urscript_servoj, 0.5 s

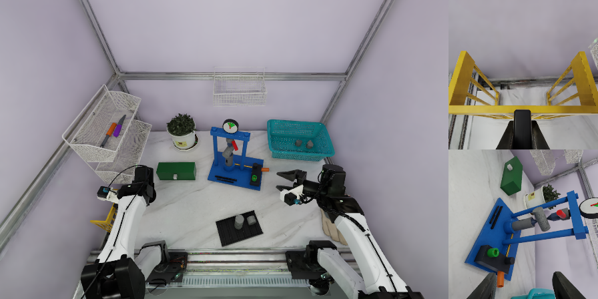R joints 0 48 39 -24 -53 -94, 243 -168 232, 51 79 -35, 52 5 86, 56. L joints 10 61 46 -60 -50 -71, 168 460 166, 4 78 -63, 100 -5 0, 14. Camera -117 57 869, 63 -1 -77, -1 -100 0
servoj([-0.0027, 0.8376, 0.6744, -0.4185, -0.9205, -1.6328]) # right
rq_move(99) # right
servoj([0.1686, 1.0577, 0.8071, -1.0540, -0.8698, -1.2361]) # left
rq_move(217) # left

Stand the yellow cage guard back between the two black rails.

rq_move(98) # right
servoj([-0.0746, 0.8253, 0.8973, -1.2926, -0.8749, -1.1879]) # left
rq_move(255) # left
